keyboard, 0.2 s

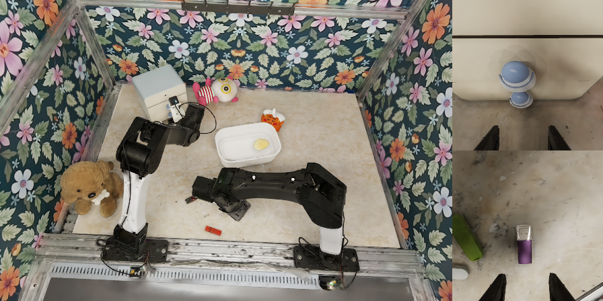R 51 889 338, 17 97 18, 76 -1 -65, 39. L -184 893 720, -43 50 75, 87 0 49, 45. Camera 944, 2 84 54, 100 -2 0

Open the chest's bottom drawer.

R> d2 f6 w4 q1 x1 L> a1 f5 w6
